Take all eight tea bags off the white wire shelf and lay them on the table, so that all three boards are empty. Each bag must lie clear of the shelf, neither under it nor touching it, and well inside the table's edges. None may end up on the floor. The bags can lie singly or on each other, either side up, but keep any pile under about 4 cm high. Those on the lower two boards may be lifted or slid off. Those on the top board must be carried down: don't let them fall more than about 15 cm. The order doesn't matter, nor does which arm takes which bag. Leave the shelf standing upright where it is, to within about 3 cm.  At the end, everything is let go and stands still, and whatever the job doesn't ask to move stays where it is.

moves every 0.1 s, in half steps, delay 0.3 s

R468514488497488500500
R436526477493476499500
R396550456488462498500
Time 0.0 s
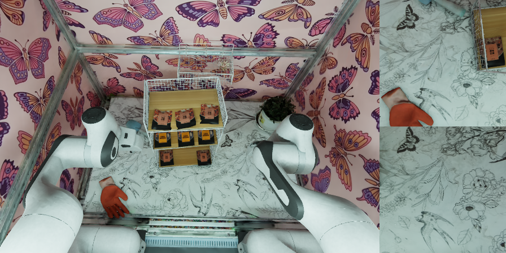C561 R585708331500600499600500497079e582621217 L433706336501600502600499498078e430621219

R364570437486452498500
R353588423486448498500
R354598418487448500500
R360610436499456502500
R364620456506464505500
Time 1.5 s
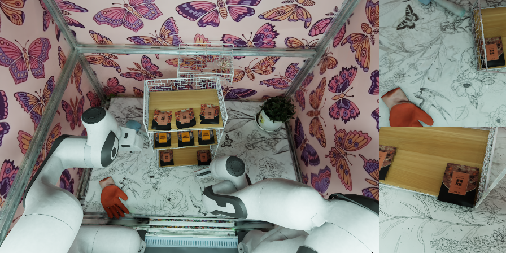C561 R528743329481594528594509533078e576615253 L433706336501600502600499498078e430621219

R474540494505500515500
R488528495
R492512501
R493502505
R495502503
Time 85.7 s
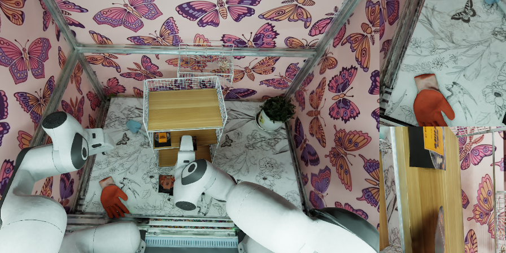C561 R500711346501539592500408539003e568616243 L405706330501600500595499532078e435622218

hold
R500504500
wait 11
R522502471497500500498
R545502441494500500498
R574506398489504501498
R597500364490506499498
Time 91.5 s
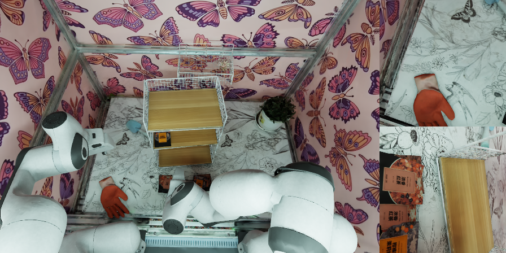C561 R491744315502571571506429571077e563619266 L405706330501600500595499532078e435622218

R432390586541484495500
R455434559522492495500
R475468539510496495500
R486492525
R493502520
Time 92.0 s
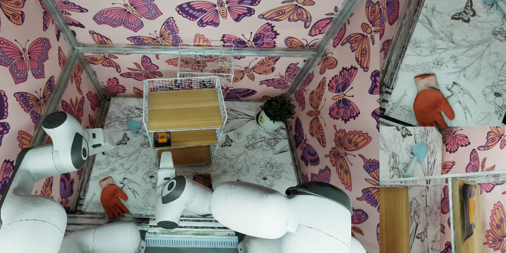C561 R479717332492541591499409541077e565617255 L405706330501600500595499532078e435622218

R493504520497500495500
R494504519497500495500
R493506518
R493506515
R492508509
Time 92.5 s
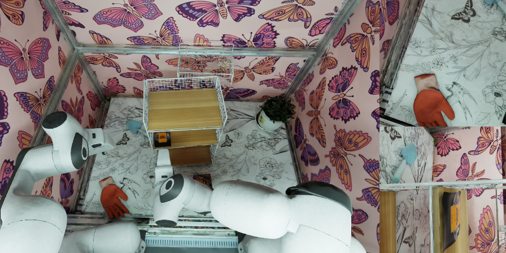C561 R478714334491537592497407537077e565617256 L405706330501600500595499532078e435622218

R495506503
R497504500
hold
R501498496
R503496497
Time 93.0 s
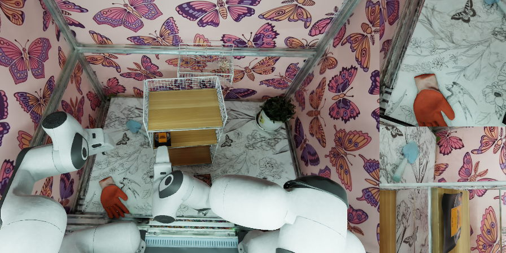C561 R477715336492539592496408539077e564617259 L405706330501600500595499532078e435622218

R503496497
R503496497
R503496497
R503496497
R503496497
R503496497
R503496497
R503496497
R503496497
R503496497
R503498497
R503500497
R503502497
R503504497
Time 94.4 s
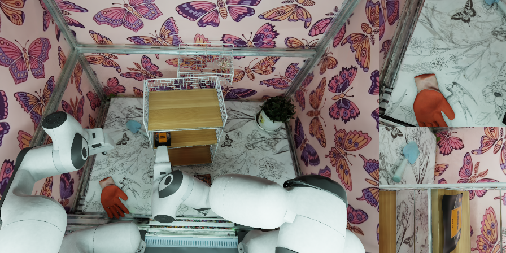C561 R477714336492539592496408539077e564617259 L405706330501600500595499532078e435622218

R503504497
hold
hold
hold
hold
R490516539
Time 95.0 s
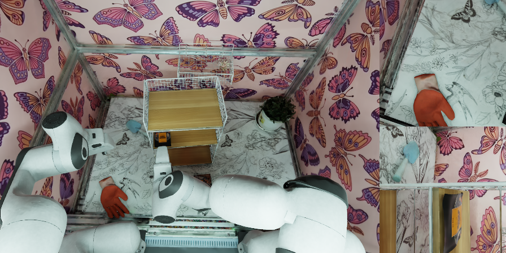C561 R477715336492539592496408539077e564617260 L405706330501600500595499532078e435622218

R480532580
R471550614
R463568639492504504500
R465578615487506502500
R471578578487506502500
R478572539489504501500
R481560513492502501500
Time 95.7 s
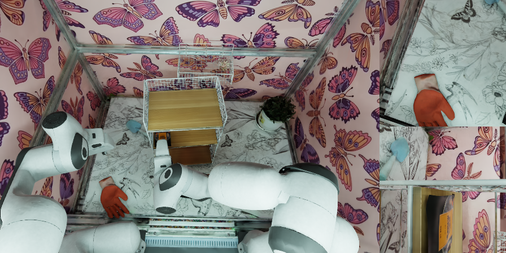C561 R476716347490534594495406534077e563619268 L405706330501600500595499532078e435622218

R485548503
R486544501
R488536498
R494532495
R498526487
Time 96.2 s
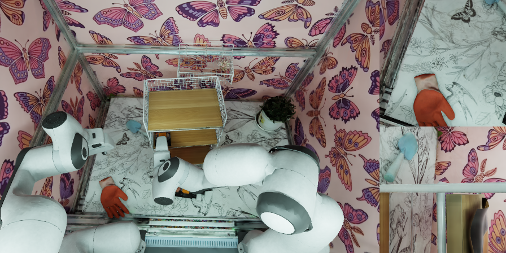C561 R474726352491538592496407538077e561624282 L405706330501600500595499532078e435622218

R500524482
R502522476
R503518471
R506514474
R508512478
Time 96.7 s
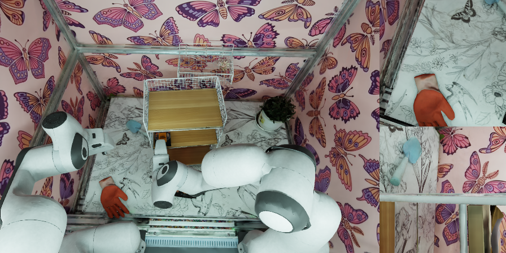C561 R473728349490538592496408538077e560625283 L405706330501600500595499532078e435622218

R510512485497506497500
R512512489497506497500
R512512495496506499500
R512512495496506499500
R511512496496506499500
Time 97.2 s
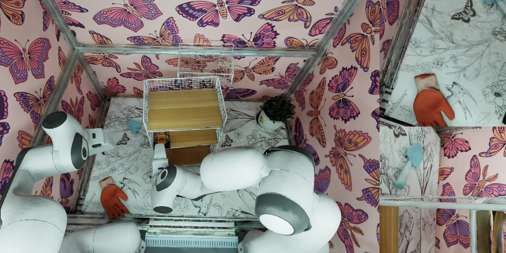C561 R472728346489537592496407537077e559625282 L405706330501600500595499532078e435622218

R511512496496506499500
R511512496496506499500
R510510498496506499500
R508510496
R507510498
R504510498
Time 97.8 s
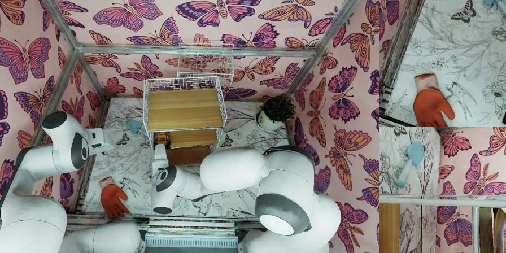C561 R472729345490537592497407537077e559625282 L405706330501600500595499532078e435622218

R504508498
R501488498
R501468498
R500448497498500499460
R498428496500496497460
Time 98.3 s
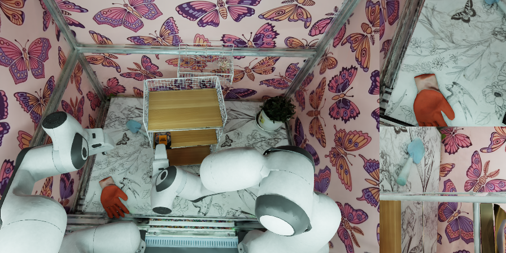C561 R473729345492538592497408538077e559624281 L405706330501600500595499532078e435622218

R497436497500494497460
R497454497497494497460
R499466502498494496480
R499472504497494497494
R498458506497494497495
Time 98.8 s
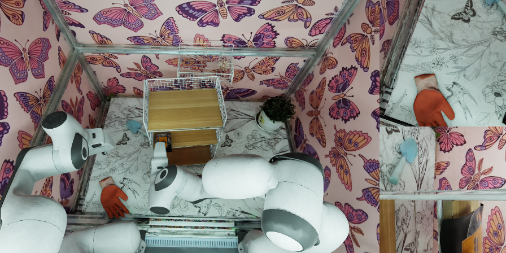C561 R473721344494538592499408538013e561621274 L405706330501600500595499532078e435622218

R495438506497496497500
R495442506500496497500
R492452506503494497496
R490468505503494497497
R492482506500494497497
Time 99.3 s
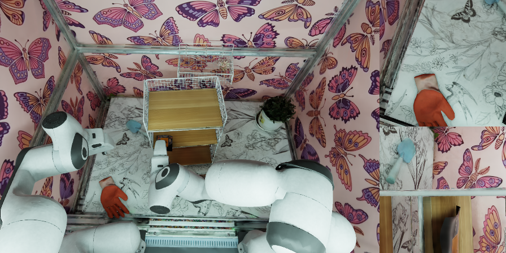C561 R474716344494539592499408539004e563619269 L405706330501600500595499532078e435622218

R492488506498494496498
R492488506498494496498
R494486508
R492486506
R492488506
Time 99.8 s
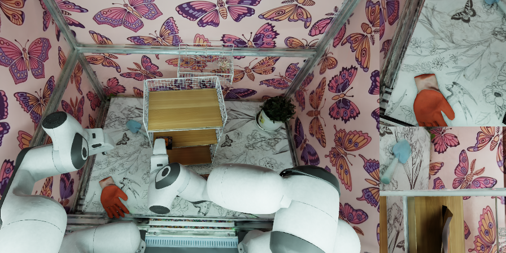C561 R474713343493539592498408539003e563618265 L405706330501600500595499532078e435622218

R492492504
R493496502
R496500502
hold
hold
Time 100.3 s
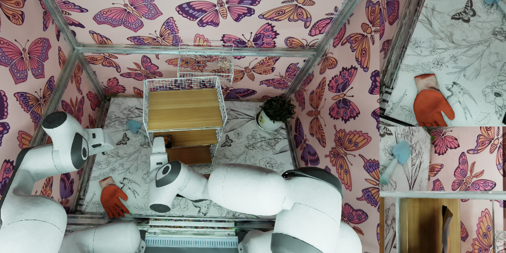C561 R473711344492539592496408539003e564618264 L405706330501600500595499532078e435622218

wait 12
R523500473497500500498
R548498446496502502498
R583500408494504500498
R619494378496504499498
R635524368486510498498
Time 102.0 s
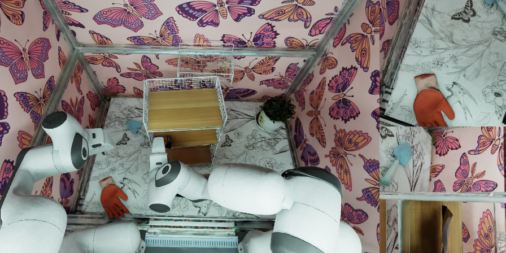C561 R473712343492541591497409541003e564618262 L405706330501600500595499532078e435622218

R639554371479514497497
R620600399464520499497
R593636427452524498497
R569660453446524499498
R548676465440524499498
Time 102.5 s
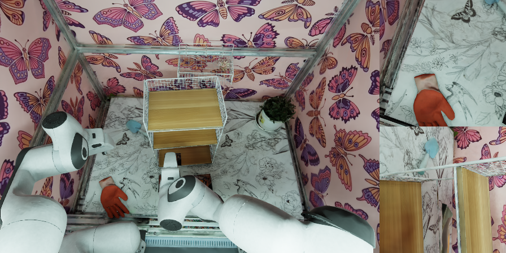C561 R487718324495554584499416554003e568616244 L405706330501600500595499532078e435622218

R534684476448522500498
R523684483456518502498
R508656494472512502498
R499632502485508503498
R493586505493504502498
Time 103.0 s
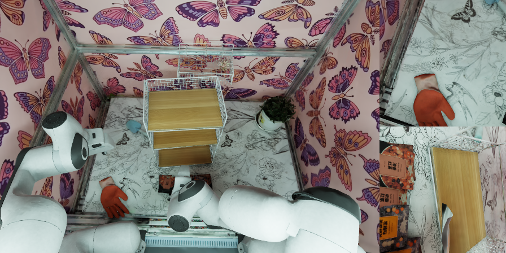C561 R498744314505576565506435576003e566617255 L405706330501600500595499532078e435622218

R492546506
R492516506506500502498
R498500506509500502498
R502500504510498501497
R504502501509498502497
